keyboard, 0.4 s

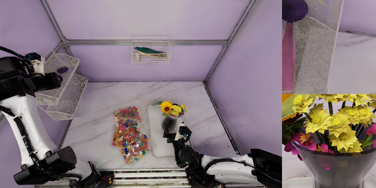R 189 610 282, -2 0 100, 100 1 2, 91. L -404 389 406, -7 58 82, 99 -9 14, 46. Camera 795, 0 77 64, 100 -1 0

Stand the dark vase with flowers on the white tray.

R> d1 f1
